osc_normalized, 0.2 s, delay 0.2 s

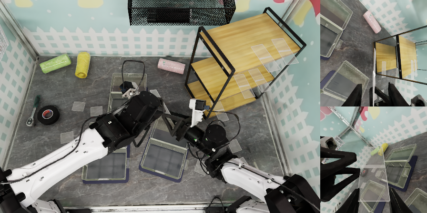R 317 -68 196, 67 74 -7, 50 -52 -69, 43. L 340 -20 236, 71 -38 -60, 23 -68 70, 40. Camera -5 -3 863, 47 -5 -88, -2 -100 4

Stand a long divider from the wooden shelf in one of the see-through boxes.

[0.000, 0.000, 0.000, 0.000, 0.000, 0.000, 1.00, 0.020, -0.021, -0.028, -0.002, 0.001, -0.005, 0.13]
